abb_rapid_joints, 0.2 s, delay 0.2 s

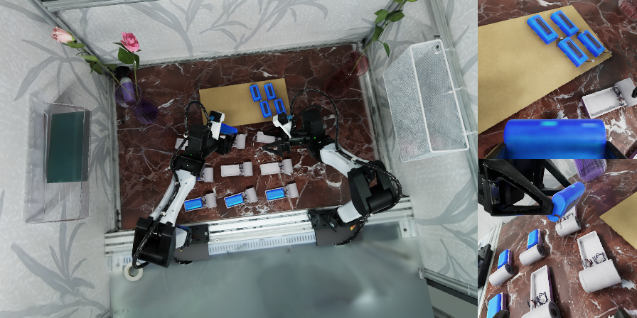R joints 16 102 46 19 -64 -2, 324 -55 129, 8 96 -27, 83 -21 -52, 74. L joints -22 88 52 -5 19 -7, 366 92 148, 53 -58 -62, -52 -80 31, 68. Camera 108 72 1103, 16 -2 -99, -11 -99 0
T_ROB_R: MoveAbsJ [16.0,102.4,46.1,19.3,-64.2,-2.2], vmax, fine, tool0;
T_ROB_R: g_MoveTo 74.2;
T_ROB_L: MoveAbsJ [-22.2,87.6,52.1,-5.4,19.3,-6.6], vmax, fine, tool0;
T_ROB_L: g_MoveTo 67.8;

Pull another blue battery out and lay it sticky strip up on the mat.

T_ROB_R: MoveAbsJ [10.6,105.8,55.2,20.2,-72.2,25.2], vmax, fine, tool0;
T_ROB_R: g_MoveTo 74.5;
T_ROB_L: MoveAbsJ [-18.7,94.4,51.8,22.1,35.9,-4.1], vmax, fine, tool0;
T_ROB_L: g_MoveTo 54.9;
